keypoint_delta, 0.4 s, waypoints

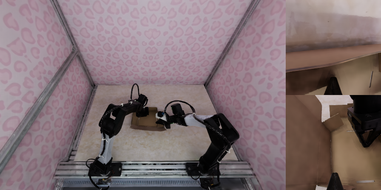R 112 824 408, -83 55 7, 9 1 100, 0. L 28 876 504, 37 91 19, 93 -37 -5, 0. Camera 892, 0 77 63, 100 0 0

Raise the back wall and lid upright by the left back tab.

R499502517500501482498501491 L498504496492506490492505489
